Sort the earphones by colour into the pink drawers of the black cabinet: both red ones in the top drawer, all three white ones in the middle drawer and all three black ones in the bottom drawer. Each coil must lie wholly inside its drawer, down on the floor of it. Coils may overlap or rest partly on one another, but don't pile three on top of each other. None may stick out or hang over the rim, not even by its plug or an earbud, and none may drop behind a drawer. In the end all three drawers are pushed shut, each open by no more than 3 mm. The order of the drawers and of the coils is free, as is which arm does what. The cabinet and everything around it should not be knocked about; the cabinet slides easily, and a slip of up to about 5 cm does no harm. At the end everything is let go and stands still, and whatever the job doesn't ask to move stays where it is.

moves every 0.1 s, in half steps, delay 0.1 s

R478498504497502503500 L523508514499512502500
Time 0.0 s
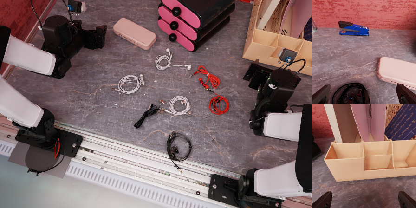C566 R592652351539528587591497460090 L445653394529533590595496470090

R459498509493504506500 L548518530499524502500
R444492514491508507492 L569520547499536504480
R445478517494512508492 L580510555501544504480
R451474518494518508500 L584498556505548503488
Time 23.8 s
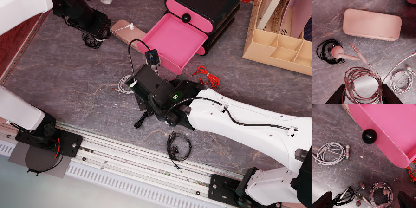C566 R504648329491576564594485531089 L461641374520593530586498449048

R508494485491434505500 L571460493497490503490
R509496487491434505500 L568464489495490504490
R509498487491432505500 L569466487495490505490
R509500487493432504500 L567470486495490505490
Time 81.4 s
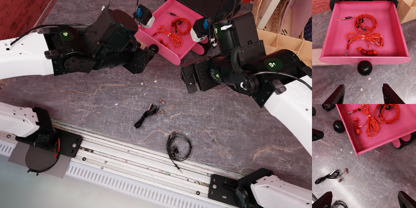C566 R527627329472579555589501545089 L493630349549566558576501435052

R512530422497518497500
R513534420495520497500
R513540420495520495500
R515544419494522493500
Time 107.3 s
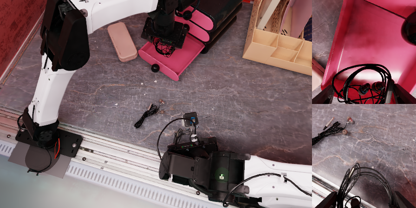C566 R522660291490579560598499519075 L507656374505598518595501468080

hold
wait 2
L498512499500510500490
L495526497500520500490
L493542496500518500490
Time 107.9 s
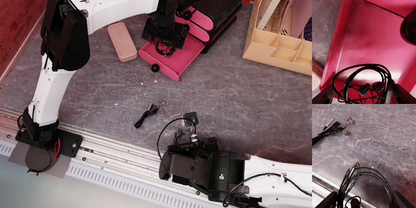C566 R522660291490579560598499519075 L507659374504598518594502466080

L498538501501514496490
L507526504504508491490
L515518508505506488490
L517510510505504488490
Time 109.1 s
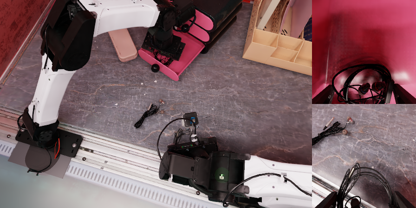C566 R522660291490579560598499519075 L507670374506598519592502461088

hold
L497478497
L494456493
L495426495
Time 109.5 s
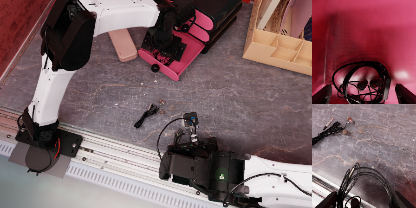C566 R522660291490579560598499519075 L507670373506598517592501460088

L498398501
L501378502
L496374499
L461408480502502499500
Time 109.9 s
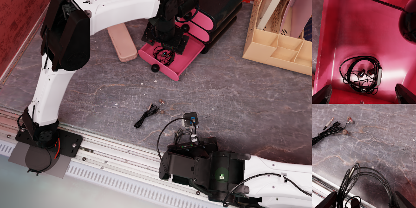C566 R522660291490579560598499519075 L509657374508598518592500460088

L432442465504506499500
L408470453504508499460
L415468463508508492460
R495494526500504500490 L431460478514510484476
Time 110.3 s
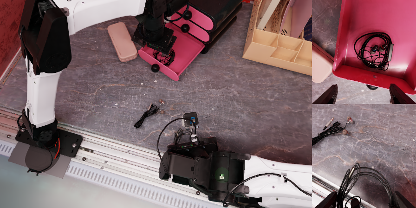C566 R522660291490579560598499519075 L495655366503599515590503457049

R490490555500506500490 L439462482516510483500
R484484577500508500490 L440466477516512483500
R467472584 L439468475517512485500
R453462586503498510490 L438470472517512485500
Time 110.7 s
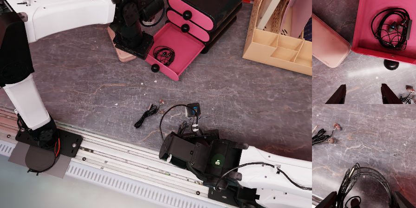C566 R525661300499580559599494510075 L482653360508598518588502453048

R450460589505496509490 L440470471515510486500
R452462588505496509490 L439472467515510486500
R452462590505496509490 L440474465515510486500
R455460591505498509490 L439476459513512488500
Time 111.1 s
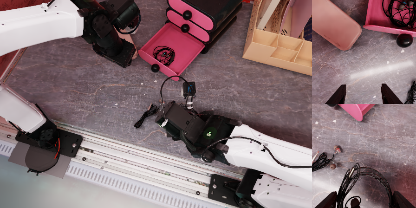C566 R522658313500581559600495506075 L470652353513597522586500449048

R455460593505498509490 L442476456513512488500
R458460595505500509490 L447478452511512489500
R460462594504500507490 L448482446512512490500
R462462594504500507490 L457484435510512491500
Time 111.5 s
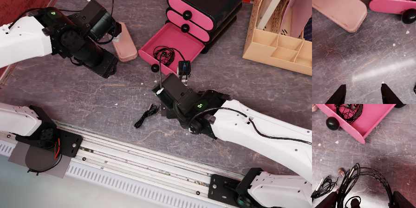C566 R518654327502581559600496502075 L461650345519595526583499444048

R462464594506500507490 L463486425509510493500
R466466595506502507490 L488490418507510494500
R468468594506502507490 L508496417507508496500
R469470596504504505490 L530502429507504496500
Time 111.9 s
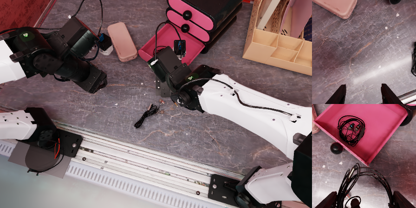C566 R515651340504580559600496499075 L459648331526593527576498435048

R470472595504504505490 L543506445507496496500
R474476592503504503490 L554504464509492493500
R479482589501504504490 L566504475512490490500
R479486589501504502490 L576502483513490488500
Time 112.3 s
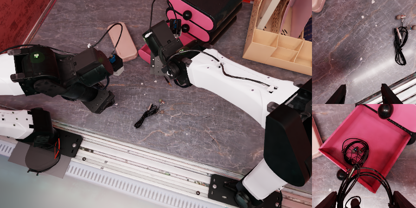C566 R512648355506580560600498494075 L467652320526593526571500429048

R480488591501504502490 L586498487514492484500
R480492591501504502490 L593496493514494482500
R483496588499504502490 L600488495515494479500
R487498560 L582478502513494480500
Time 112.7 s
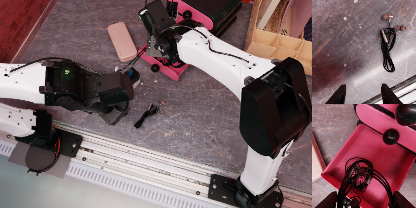C566 R509647369508579560599498490075 L477657316525592528569503428048

R490500553499502502490 L578476503511494478500
R490502546 L570476505511496480500
R484500556501502502490 L569480502510498483500
R490502544 L559480502510498485500
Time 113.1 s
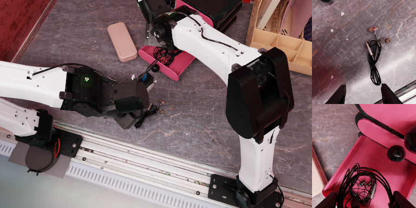C566 R508648377509580560599498487075 L486658315529591530568503427048

R493512529 L541486505508496485500
R498518515 L529490508506494486500
R498520515 L521496509507494488500
R498524515 L515502508506494490500
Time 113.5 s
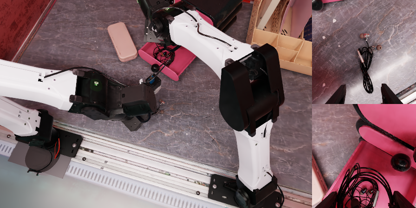C566 R508649379510580559599498487075 L490658314532589531568501426048

R498528515 L508508508506494492500
R496532516 L507508509505494495500
R496530516 L508508508504494493500
R494526516 L508504508504496493500
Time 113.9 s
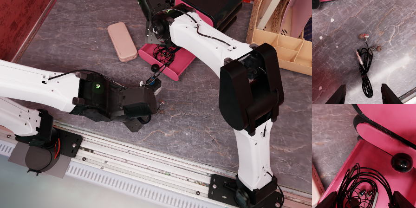C566 R509652379510580559599497486075 L490661315532589531568501427048

R494520514 L508500506504496493500
R492514515 L508494506505496495500
R494512514 L508490506505496495500
R493510512 L506490507505496495500
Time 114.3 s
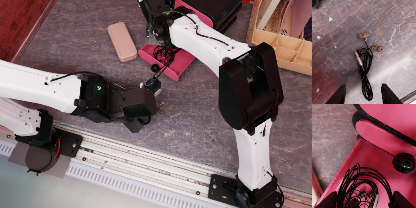C566 R509653380510580559599497486075 L490662315533589531568501427048

R493512512 L506490507505496495500
R493512512 L506490507505496495500
R494510510 L505492505503496495500
R496506507 L503494503
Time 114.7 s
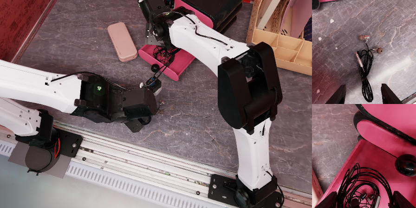C566 R509655381510580559599498487075 L491662315534588533569501427048

R497498505 L502494501
R499496502 L500496500
hold
hold
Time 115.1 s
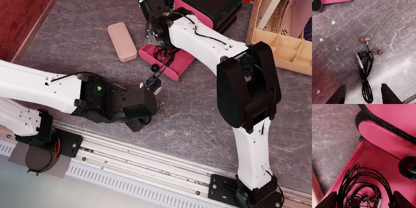C566 R508655381509580560599499487075 L491661316534588534570501428048

hold
hold
hold
hold
hold
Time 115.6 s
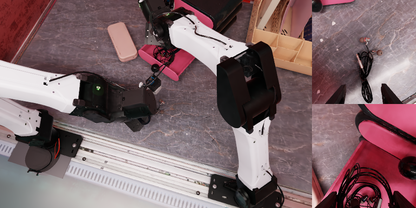C566 R508655381509580560599499487075 L491661316535587534570500428048

hold
R504508505512498499490 L502520501
R507518510524496497490 L504536505
R509530510522496496490 L506550507
R505508517523498500490 L508558508
R498476536524500506490 L510554506
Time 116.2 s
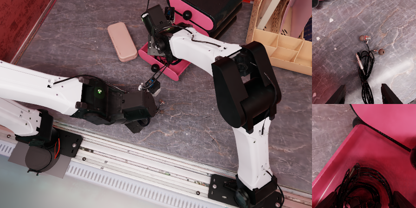C566 R510665380510579561599496490075 L491666315534588534569501428048

R504480536520500505490 L510546507
R516490537513502503490 L510536506
R522502535508502500490 L510530506
R519510532 L505530505
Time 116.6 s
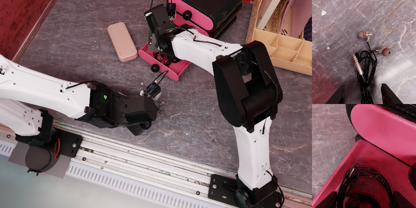C566 R512663385508574567599499489075 L491672316535587534570500428048

R512512528 L503530503
R502502520 L501528504
R492490517505498503490 L499524504
R491488513505498503490 L499518504501500504460
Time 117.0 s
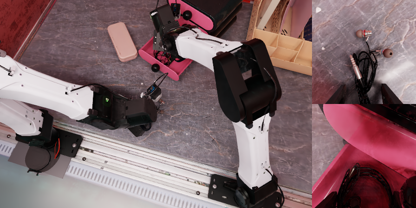C566 R515666387510574566599497488075 L492674316536587534570499428048

R491490511505498503490 L499516502499500504460
R491492511505498503514 L497516503500500506476
R491492511505498503510 L498518499497502505491
R492492508505498503508 L498516499497502505491
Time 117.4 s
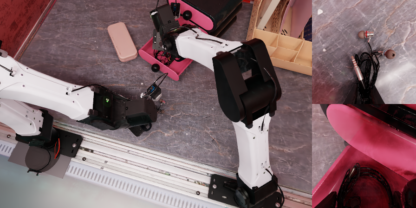C566 R514666388509574567599498489086 L492674316536586536570500428015

R495496505 L498516499497502505491
R481476476 L496492499497502505490
R467454447 L496468499497502505490
R474444451 L493438498497502505490
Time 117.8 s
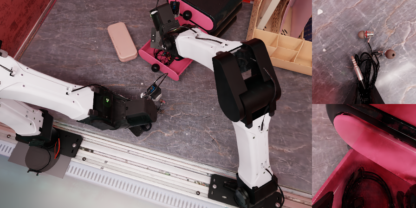C566 R512665388508573568599499490085 L492674316535587535570501428015

R484434457 L493412498
R503438474 L493408498
R516424483499508498500 L489442499
R515404487499508498500 L483478499496502509490
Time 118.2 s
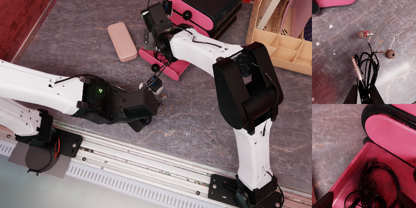C566 R508660383506574567600499493085 L493660316538585535570499428015

R536408471502508499500 L463492516497500511490
R559428452502506499500 L450484537498500507490
R579458432 L446472559499498502490
R585482431 L443470566
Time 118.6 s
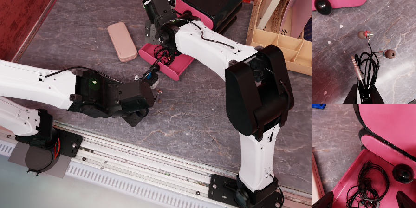C566 R513649379507573568600499491085 L487658322535586536572500431015

R577490435498500499500 L461472567497504505490
R568486438 L476474565498506507490
R564480441 L503472563497508505490
R563476441505496503500 L527462567499508502490
